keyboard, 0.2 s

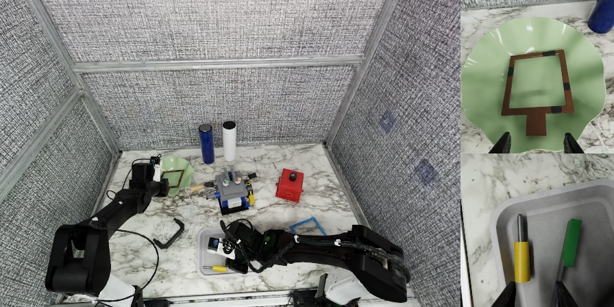R -18 815 259, -56 83 8, 16 1 99, 34. L -288 754 535, 4 70 72, 100 0 -6, 44. Camera 885, 0 73 68, 100 1 0

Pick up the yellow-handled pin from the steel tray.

R> d1 f5 s2 l1 x1
